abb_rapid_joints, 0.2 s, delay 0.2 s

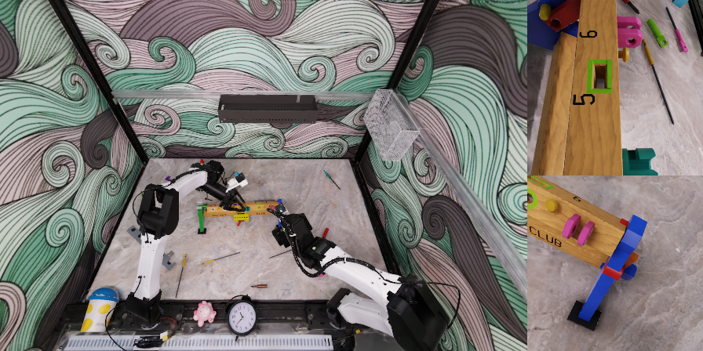R joints 41 65 31 -8 24 -4, 285 -150 136, 79 14 -59, 39 -86 32, 87. L joints -18 135 108 -65 61 54, 375 23 108, -29 -83 -48, -84 -2 54, 51. Camera -134 -53 896, 65 -1 -76, 0 -100 1
T_ROB_R: MoveAbsJ [40.6,65.2,31.4,-7.6,23.7,-3.6], vmax, fine, tool0;
T_ROB_R: g_MoveTo 86.5;
T_ROB_L: MoveAbsJ [-17.8,134.6,107.7,-64.8,61.4,53.8], vmax, fine, tool0;
T_ROB_L: g_MoveTo 51.2;

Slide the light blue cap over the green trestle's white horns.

T_ROB_R: MoveAbsJ [30.4,59.5,35.3,-27.5,15.2,-1.6], vmax, fine, tool0;
T_ROB_R: g_MoveTo 82.2;
T_ROB_L: MoveAbsJ [-12.5,136.9,116.6,-79.3,59.3,62.9], vmax, fine, tool0;
T_ROB_L: g_MoveTo 51.7;
